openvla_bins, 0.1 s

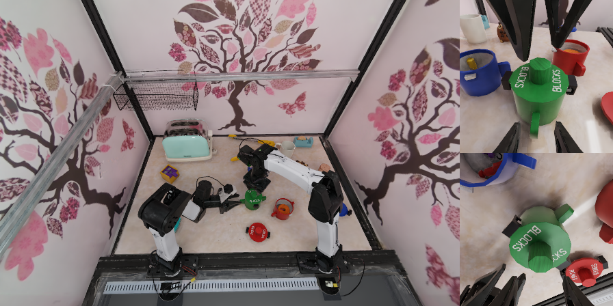R 111 169 842, -4 69 72, 77 48 -42, 48. L 35 220 877, 93 2 36, 23 73 -64, 33. Camera 879, -1 -65 -76

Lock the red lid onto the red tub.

128 128 128 128 128 128 129 128 128 128 128 128 128 92
